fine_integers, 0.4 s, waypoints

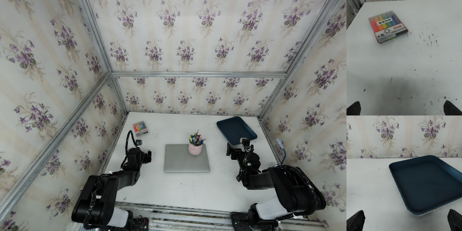R 366 -320 116, 98 -8 -20, -8 -100 -2, 95. L 376 270 76, 86 0 -51, -4 -100 -7, 95. Camera -91 62 862, 70 0 -71, -3 -100 -3
36602,-31981,11616,23967,-1168,19668,9460,37580,26977,7623,-26958,977,-15314,9460

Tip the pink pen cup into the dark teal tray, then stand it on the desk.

35672,-27350,10814,24714,540,20029,9460,37580,26977,7623,-26958,977,-15314,9460
